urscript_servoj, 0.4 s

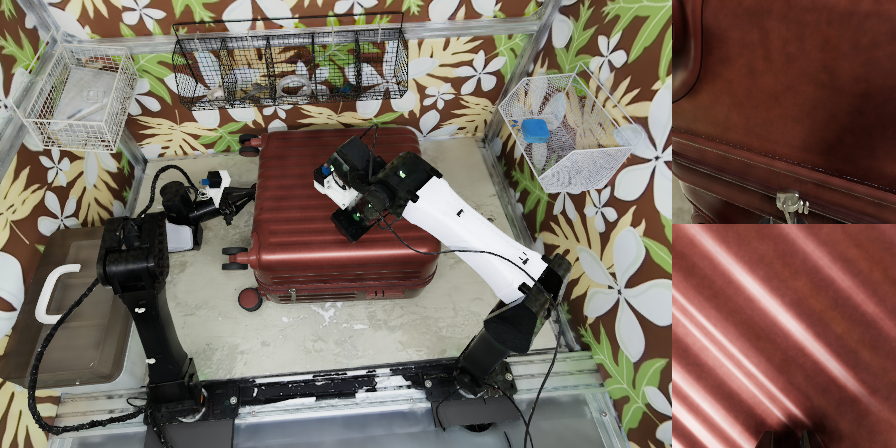R joints 41 94 102 -74 0 0, 278 -55 259, 28 28 -92, 66 -75 -2, 11. L joints 4 126 63 58 70 8, 478 179 130, 39 -92 -5, -92 -39 -4, 7. Camera -112 -14 888, 53 -3 -85, -7 -100 -2
servoj([0.7166, 1.6468, 1.7875, -1.2934, -0.0025, -0.0046]) # right
rq_move(223) # right
servoj([0.0649, 2.2076, 1.1020, 1.0085, 1.2238, 0.1432]) # left
rq_move(234) # left

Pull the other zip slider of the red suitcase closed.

servoj([0.7067, 1.6738, 1.7544, -1.3566, 0.0139, -0.0074]) # right
rq_move(225) # right
servoj([0.0887, 1.9078, 0.8609, 0.3932, 1.2804, 0.5940]) # left
rq_move(247) # left
